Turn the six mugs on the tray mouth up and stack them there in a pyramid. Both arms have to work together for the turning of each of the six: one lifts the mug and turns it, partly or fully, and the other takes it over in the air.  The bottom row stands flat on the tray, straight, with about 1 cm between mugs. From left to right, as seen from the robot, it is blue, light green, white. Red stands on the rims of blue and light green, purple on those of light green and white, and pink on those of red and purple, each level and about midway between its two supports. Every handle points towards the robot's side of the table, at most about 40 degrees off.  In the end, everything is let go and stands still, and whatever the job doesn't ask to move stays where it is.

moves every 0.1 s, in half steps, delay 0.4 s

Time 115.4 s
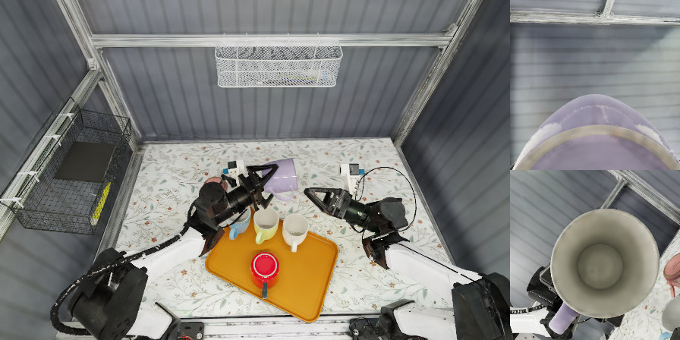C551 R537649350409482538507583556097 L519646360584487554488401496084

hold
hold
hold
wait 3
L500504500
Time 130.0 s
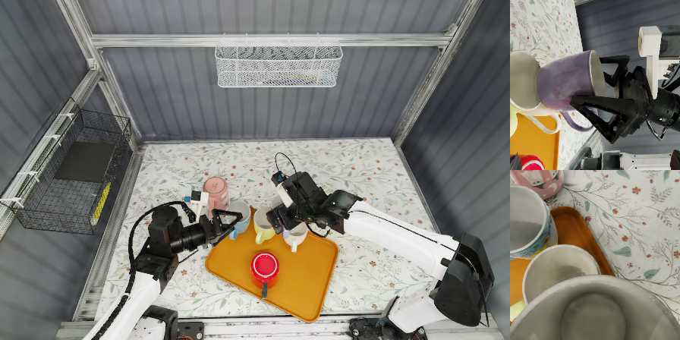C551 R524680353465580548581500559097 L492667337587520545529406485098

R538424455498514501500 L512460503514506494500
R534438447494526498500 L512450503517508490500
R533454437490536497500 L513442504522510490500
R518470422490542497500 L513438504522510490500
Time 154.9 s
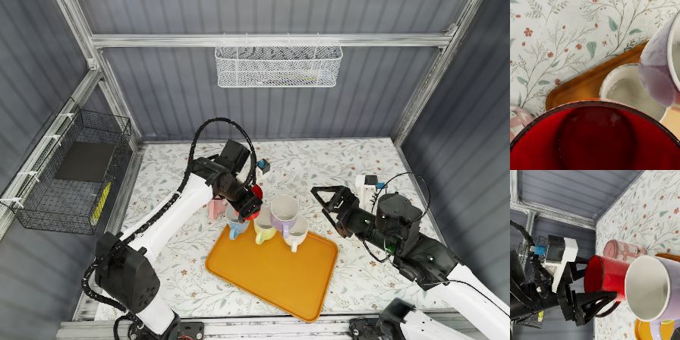C551 R543646341434529570542591502098 L499674359533590529563503422088

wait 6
L509506505502500499490
L515510506
L519512508505500497490
L514520508
L508526507
L504524507
L503522505
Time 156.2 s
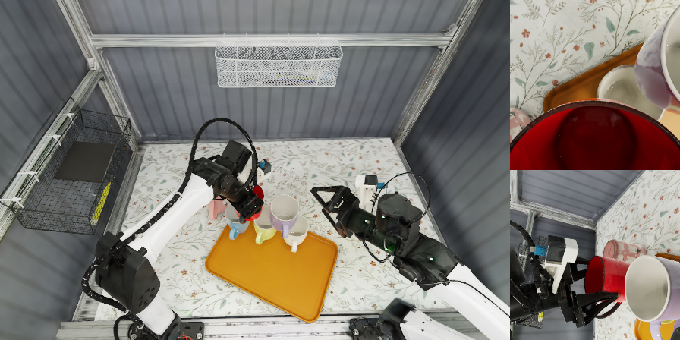C551 R543646341434529570542591502098 L500674358534589530562503422088

L501520504499498502490
L499514504
L499508504
L499508504
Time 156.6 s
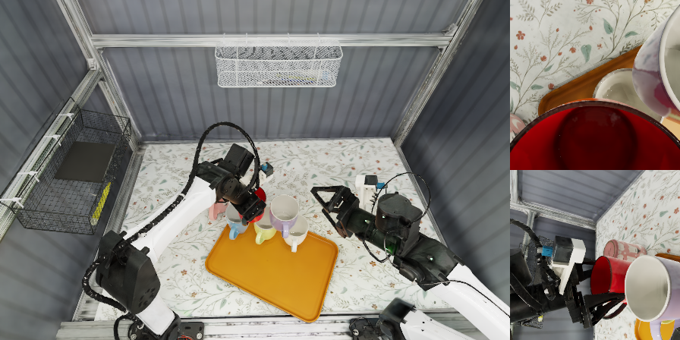C551 R543646341434529570542591502098 L502677358534589530562502422088

L499510504
L498508506
L498508506
L499508504
L499508504
L499508502
L499508502
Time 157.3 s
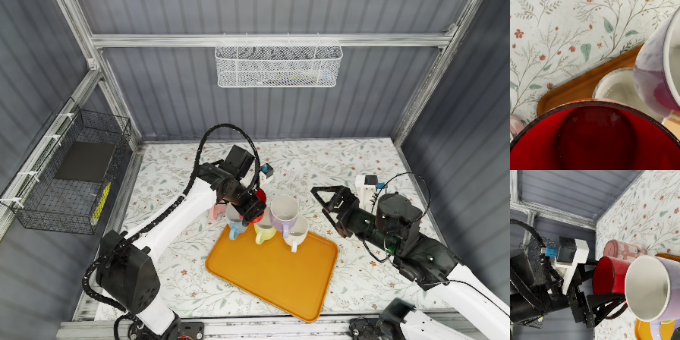C551 R543646341434529570542591502098 L502678358534589530563502422088

L500506500
L500506500
hold
hold
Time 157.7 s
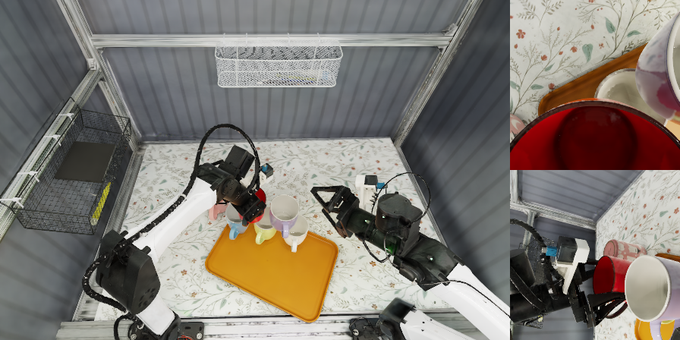C551 R543646341434529570542591502098 L502678359533589530563503422088

hold
hold
hold
L502510501498500501490
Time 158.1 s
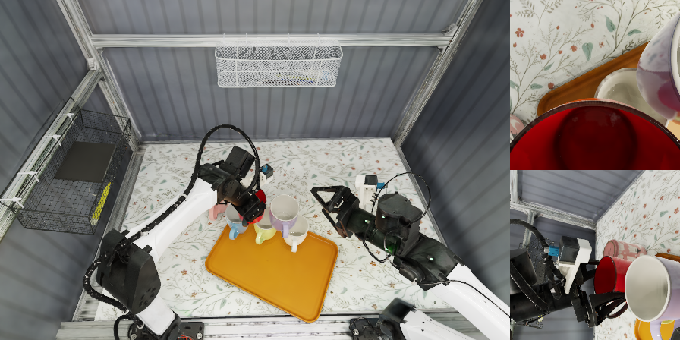C551 R543646341434529570542591502098 L502679359533590530563503422088

L501518502495500503490
L501522502495502503490
L501520502495500503490
L502510501
L501510498
L499510496
L497510495
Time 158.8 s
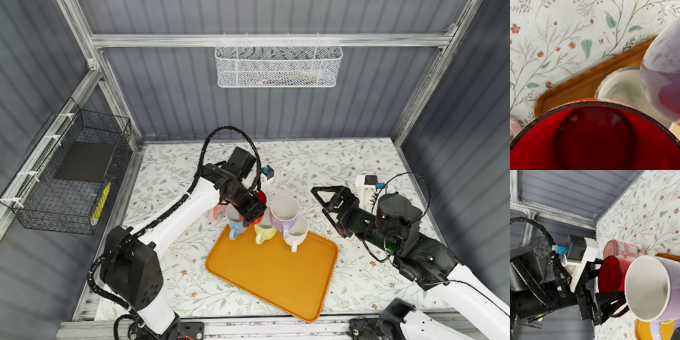C551 R543646341434529570542591502098 L502681359532590528563502422088

L497510495495500503514
L497510495495500503510
L497510495495500503509
L498510493
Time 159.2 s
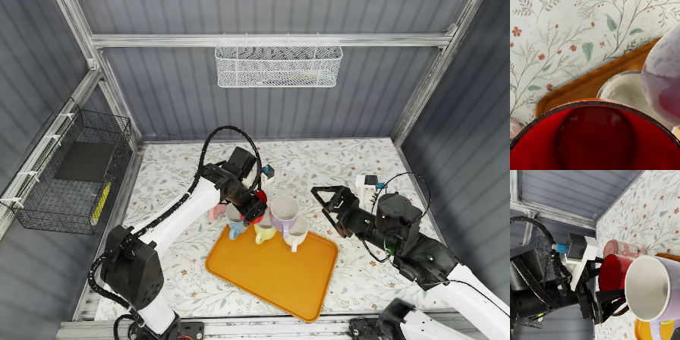C551 R543646341434529570542591502098 L502681360532590529563502422088

L496508493
L496504493
L488490484
L482476476494502505500
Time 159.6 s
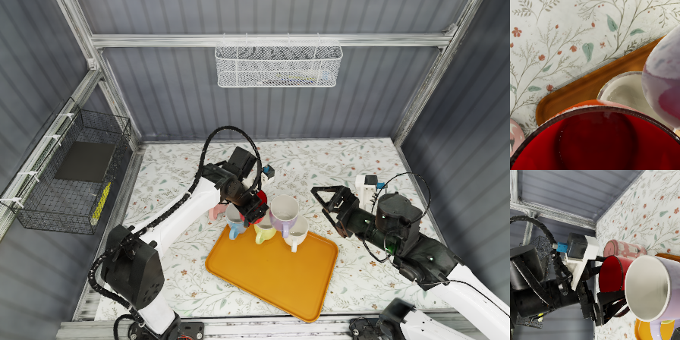C551 R543646341434529570542591502098 L502682360532590529563502422097

L477454472
L472430473
L472414473
L469408470
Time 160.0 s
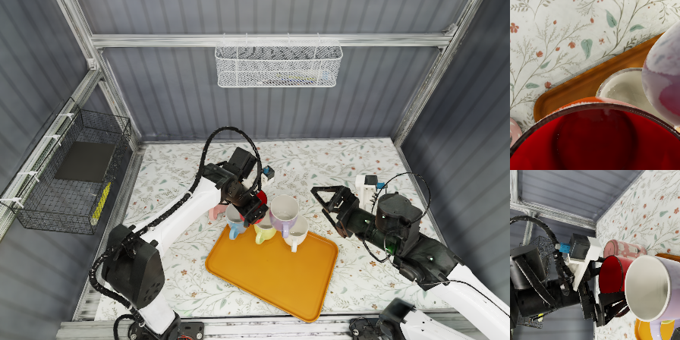C551 R543646341434529570542591502098 L502682359532591528563502422097

L455412475503500497500
L442418479502498499500
L424438490500492500500
L415452498502488501500
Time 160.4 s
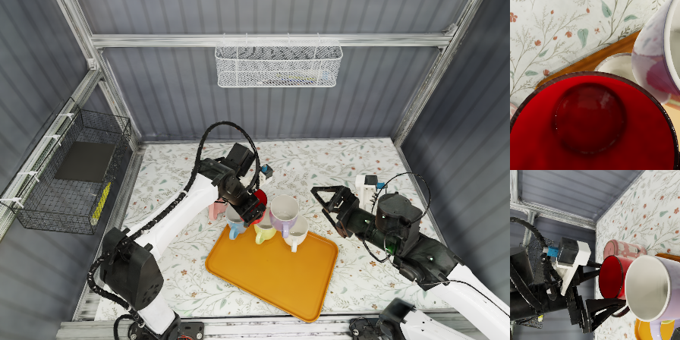C551 R543646341434529570542591502098 L500676356529592524563501422097

L425464499502490499500
L429478508502488499500
L430488517505488497500
L430496525505486497500
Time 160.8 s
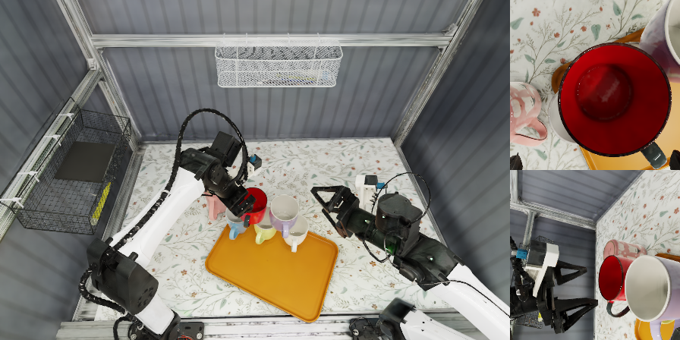C551 R543646341434529570542591502098 L491667356528592526567501426097

L432510532504486499500
L441522537504486499500
L445532545504486499500
L456548552502486499500
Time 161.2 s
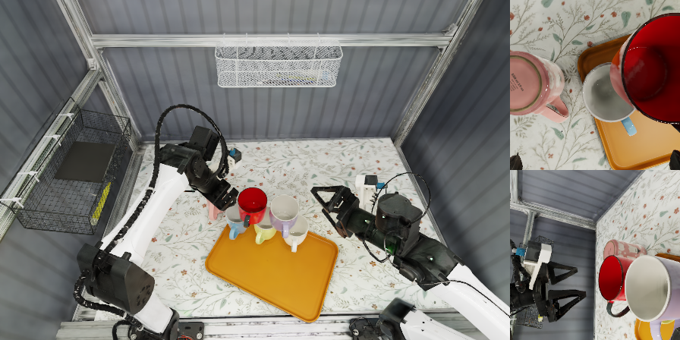C551 R543646341434529570542591502098 L478666359524593528575501433097

L466556553500486500500
L475554549500488500500
L484534535502492499500
L487526530504492499500
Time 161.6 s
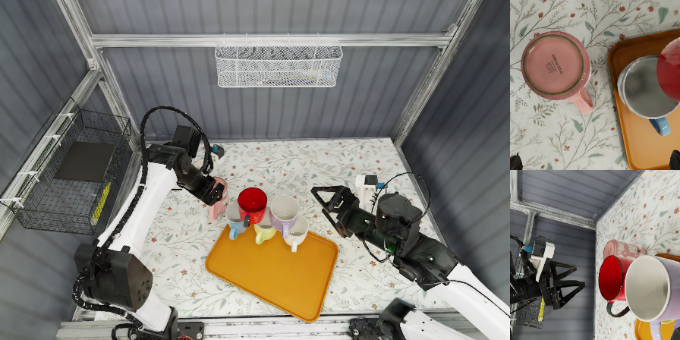C551 R543646341434529570542591502098 L467670365521593531582501442097

L493522525504492499500
L493528523502492501500
L492530519499492502500
L491526516499494502500
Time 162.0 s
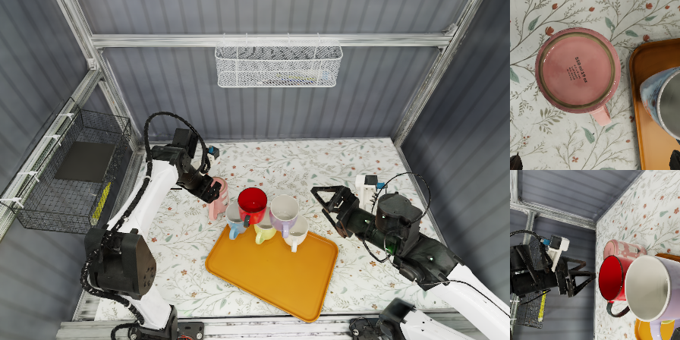C551 R543646341434529570542591502098 L464678371519594530585500447097

L494522513
L495520511
L496522507498498501500
L496522507
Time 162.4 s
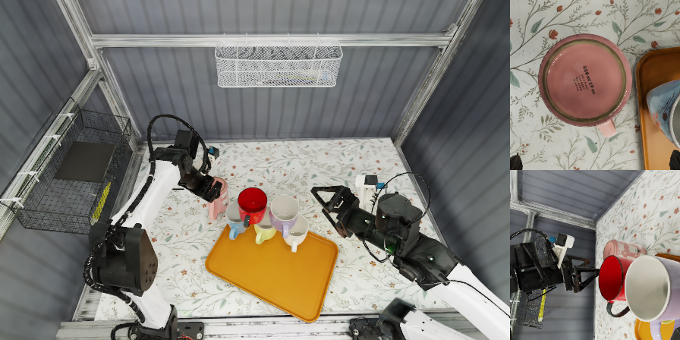C551 R543646341434529570542591502098 L464682374518593531586500449097

L496516505
L495508503
L496504501
L496504501
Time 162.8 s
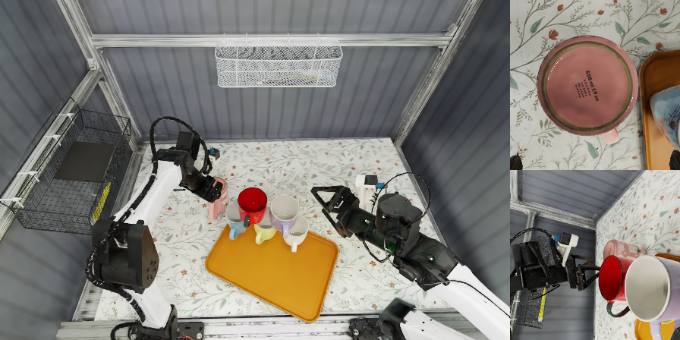C551 R543646341434529570542591502098 L464685375518594530586500450097

L496504501
L494504500
L496504501
L496502501
L496500501
hold
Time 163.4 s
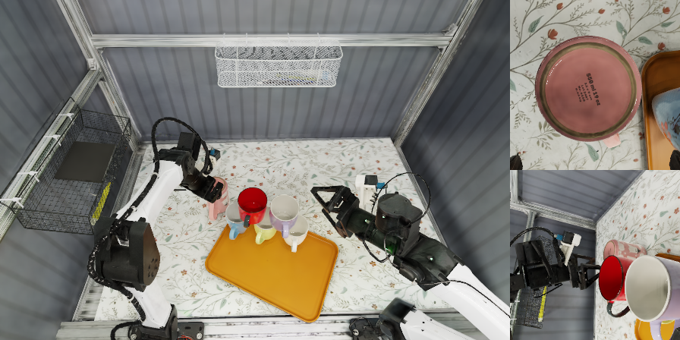C551 R543646341434529570542591502098 L464686375518594530586499450097

L500512513502498501500
L507522527504496499500
L514544539
L519556541
L519548535
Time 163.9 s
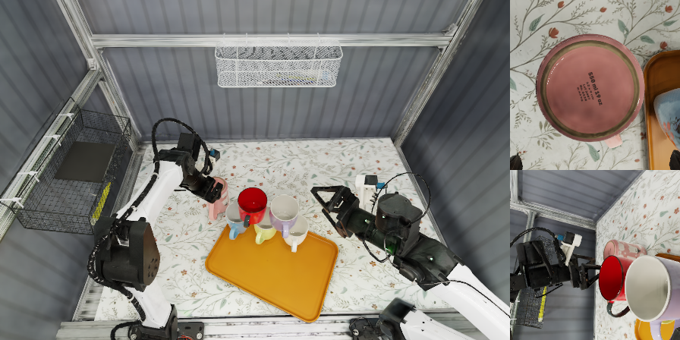C551 R543646341434529570542591502098 L464686375517594530587500450097

L519538528
L522528525
L520526523
L516524517
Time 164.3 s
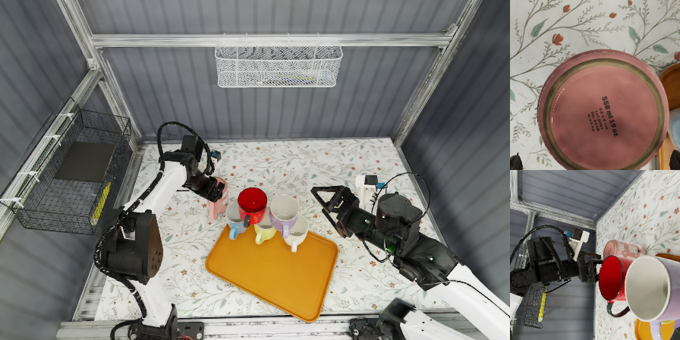C551 R543646341434529570542591502098 L464692379517594531588500452097

L515522513
L516518511500502500500
L514518510
L514520510
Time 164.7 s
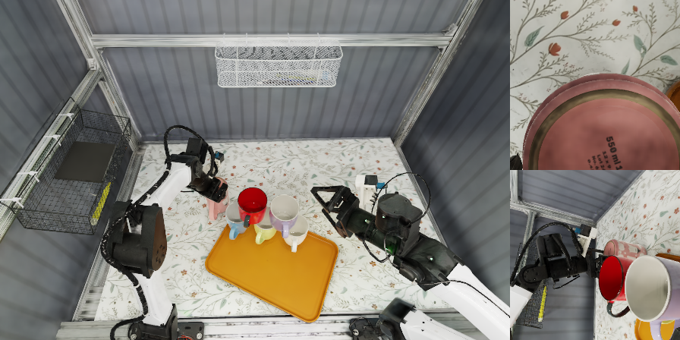C551 R543646341434529570542591502098 L466698383517593531588500452097

L512514508
L512512508
L513514506499502502500
L512514503
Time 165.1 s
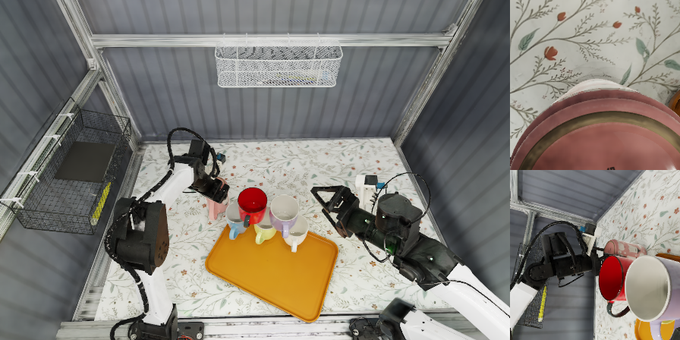C551 R543646341434529570542591502098 L467701384517594531588499452097

L510512501
L510504501
L510502501
L510502501
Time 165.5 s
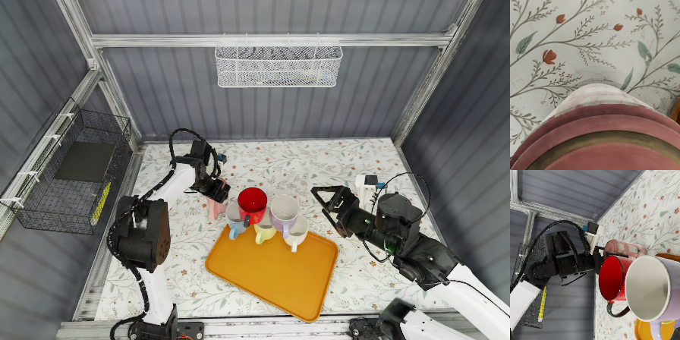C551 R543646341434529570542591502098 L467703385517594531588500452097

L510502501
L508502500
L506500502
hold
L501498502
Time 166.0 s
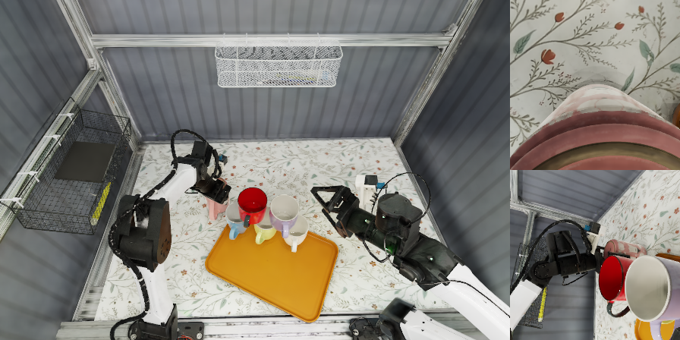C551 R543646341434529570542591502098 L468704385516594530588500452097

L501498502
L501496502
L499496502
L499496502
L499496502
L499496502
hold
L499496502500500500460
L499498502500500500460
L499498502500500500460
L499498502500500500460
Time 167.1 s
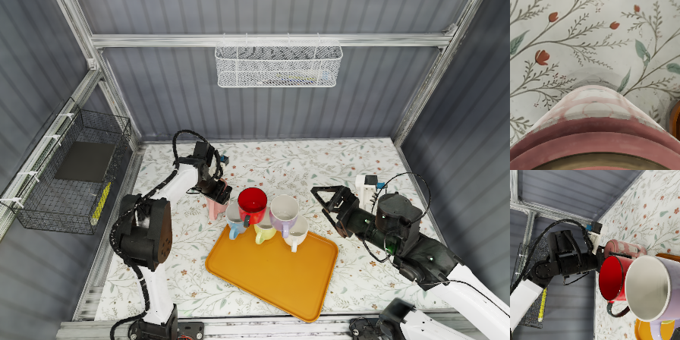C551 R543646341434529570542591502098 L469705385517594530587500452097

L500498500500500500460
R498498501502500501500 L502470507505502497490
R495496503502498501500 L503440511509502496490
R495496503 L503436511509502496490
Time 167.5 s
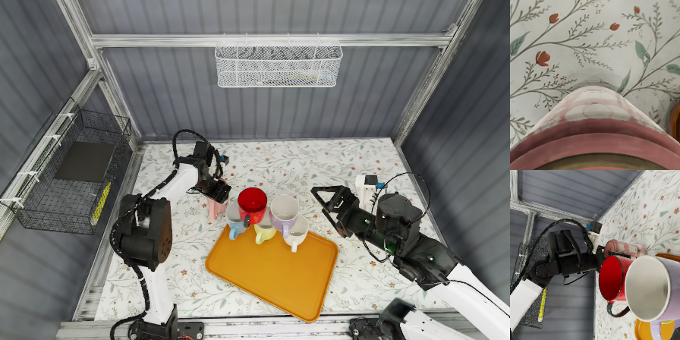C551 R543646341434529570542591502098 L469704385517594530587500452087

R493496504502496501500 L506414514512500495490
R491492504503494503500 L507400510512500493490
R489488503505494504500 L508384515517494486490
R489486503505492504500 L509374519521488477490
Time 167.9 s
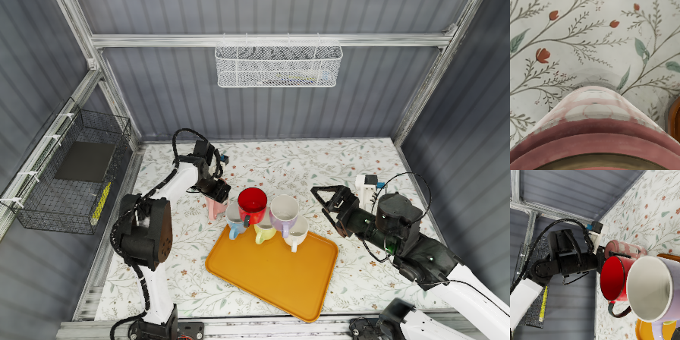C551 R543645341434528570542591503098 L468703385516594529588500452087

R489488503503494503500 L511376518522486473490
R488488505503492503500 L508364521528482467490
R488484507505492504500 L507350527535480460490
R490482505505492504500 L508364523535484466490
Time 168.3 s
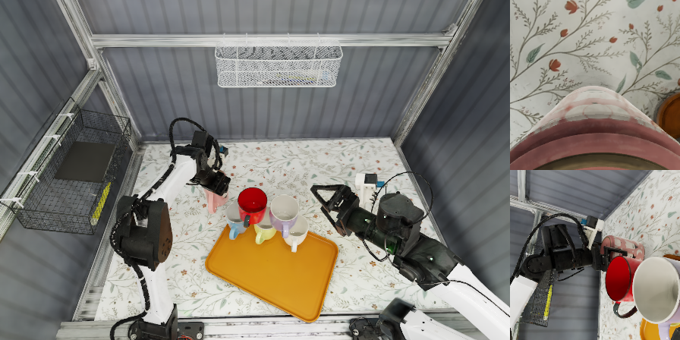C551 R542644341433526569540592505098 L469694387517594531588500453087

R490478505507492506500 L511362526538484463490
R488476507508490507500 L514360529540484462490
R485472508508488509500 L517352534543482454490
R485468508510486509500 L517342536548480449490
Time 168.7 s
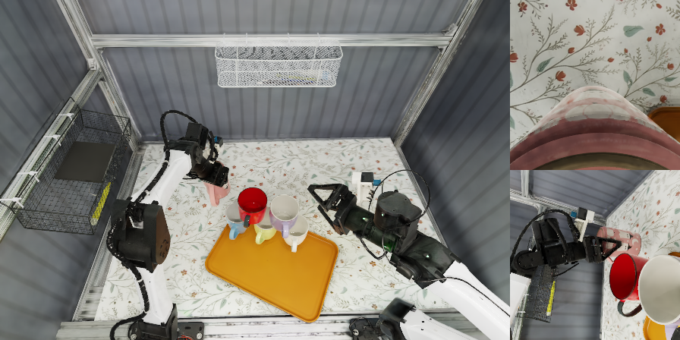C551 R541643341430525567539592506098 L469687390522591535592493460087

R488474505508490507500 L516358530543486458490
R488472505508488507500 L519354526546488455490
R486470504510486507500 L520356523546488451490
R483468508510486509500 L521350521548488443490
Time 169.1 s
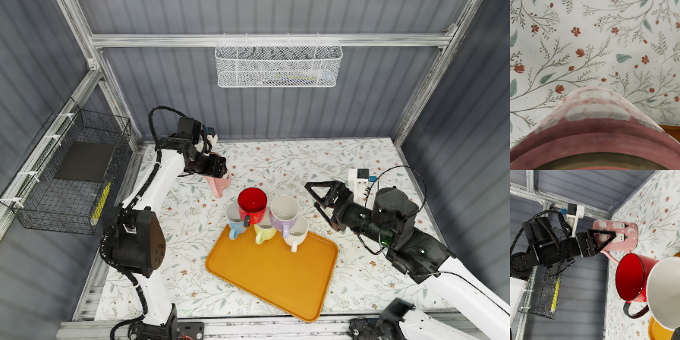C551 R538642343427522565536593509098 L469677392529585545594483471087

R483468508512484510500 L522340519551488440490
R486472504508488507500 L520354516547492453490
R488470505510488509500 L524346511549496452490
R486468504510486509500 L526342505551496448490
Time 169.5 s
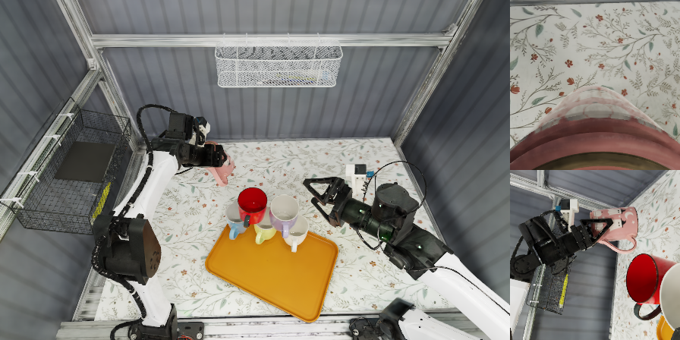C551 R537640344424519562533593513098 L470668395536576555593472478087

R485468508510486509500 L528338496552498442490
R490476507508488507500 L522350496549502454490
R490474505508488509500 L525340493553502453490
R495478503507492506500 L521354494550504465490
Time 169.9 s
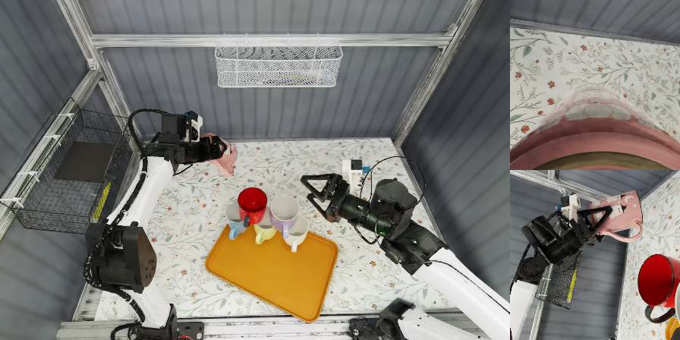C551 R534638345419514558529594517098 L471660397544561565587453485087

R492478506506490508500 L524350482550506458490
R490476507506490508500 L529342471552508451490
R492478506506492508500 L525350472550508458490
R492476506506490508500 L532346461553512455490
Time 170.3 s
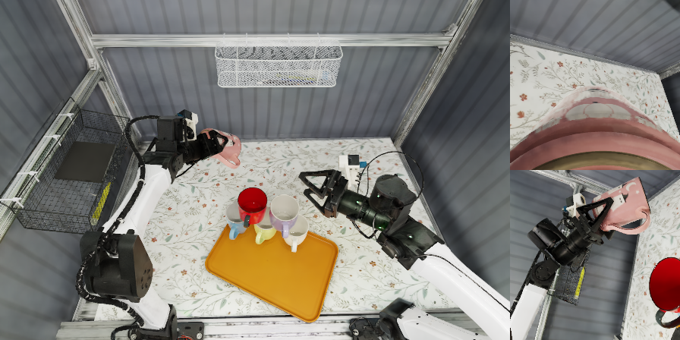C551 R533636346417510554525594521098 L473654397551549571578439487087

R495480503504492507500 L526352468551512467490
R494480507504492507500 L532350455553512459490
R494484505503494505500 L526358460549512468490
R494482507503494505500 L533360443549514460490
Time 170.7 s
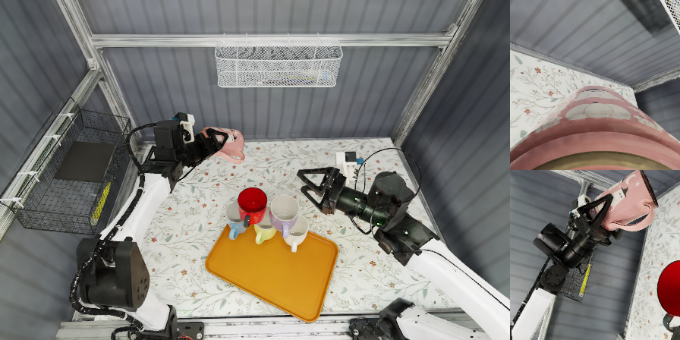C551 R531634347414506551522594525098 L476649396556536575566426486087

R496484505503494505500 L528366448548514470490
R496484507502494507500 L534366435549516462490
R498486506503496505500 L526368445548514470490
R496486507503494505500 L533374428546516463490
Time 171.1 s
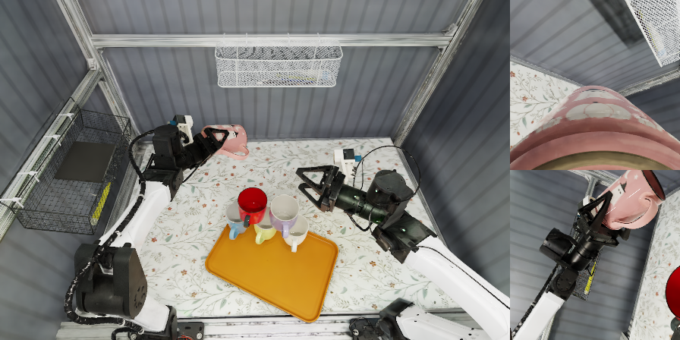C551 R530632347412504548519594527098 L478645394560524576554417484087

R493486508502492507500 L538378413544520457490
R495488509501494504500 L530382419544518463490
R493486508501494504500 L534384412543520460490
R494484507502494507500 L536386404542520456490
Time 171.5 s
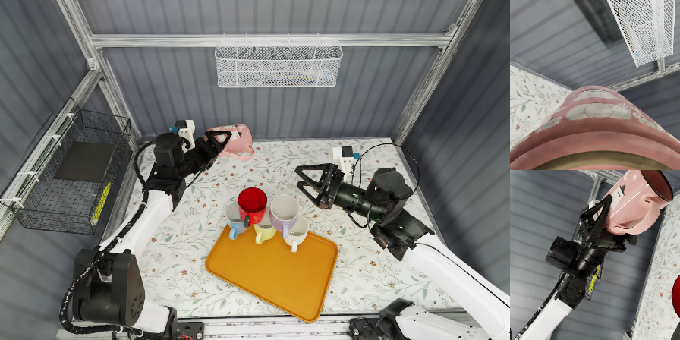C551 R529631348411501546517594529098 L482643390564514575542411481087

R496484505503494505500 L525390414542516464490
R496488507503494505500 L526392410540518464490
R496490507501494504500 L522390411538516463490
R493490508501494504500 L522396402536516463490
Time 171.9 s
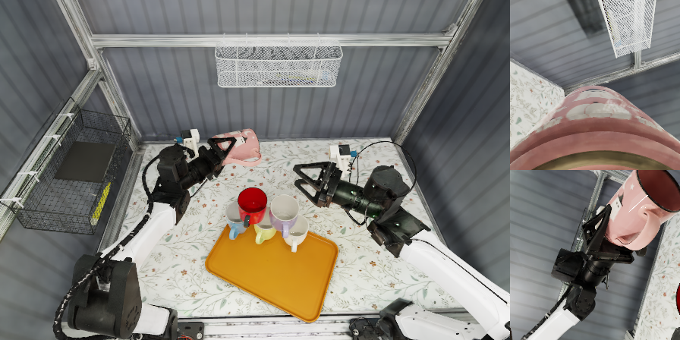C551 R528631349410500544514594530098 L487644383570504572526405480087

R493490508501496504500 L524400403533516464490
R496490507501496504500 L515396421536512471490
R498490506 L507394433535506473490
R499490504 L501396440534504477490
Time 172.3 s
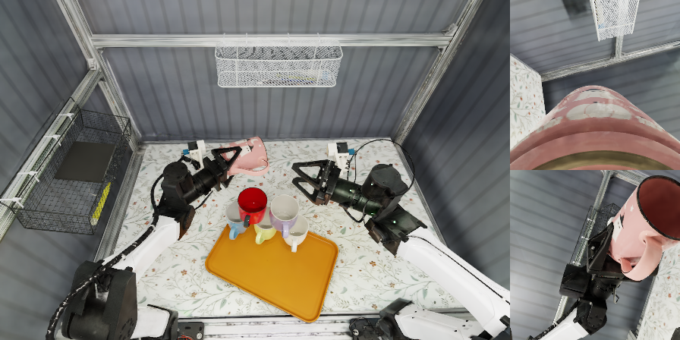C551 R526630349409498542512594532098 L493644374575495567511402481087

R498492506 L500400442533502478490
R498492506501496502500 L500404444533502480490
R498494506 L495410453535500481490
R499496504 L491410458534498483490
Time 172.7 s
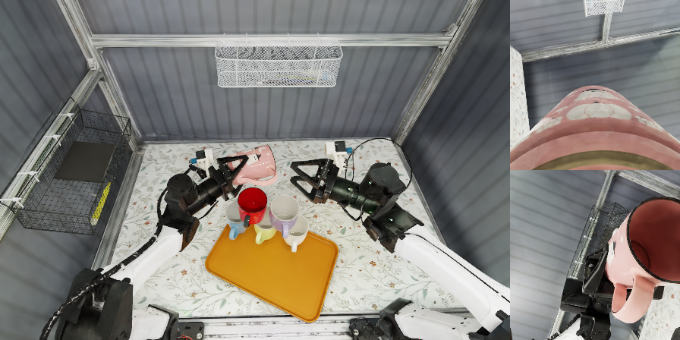C551 R526630350409496541511594532098 L499643367579490561501402483087

R501494504 L488408461534498485490
R500496506 L491404458534498485490
R500498506 L492402456534500485490
R499500504 L491404458534500485490
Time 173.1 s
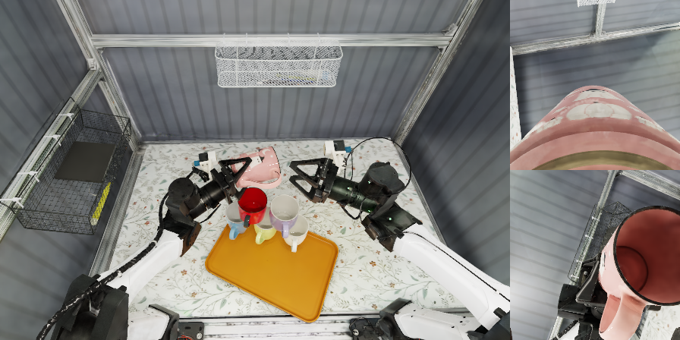C551 R525629350408496540510594533098 L501641363580488559497401483087

L489410466533498487490
L486414469533498487490
L486414469533496487490
L484412468533496487490
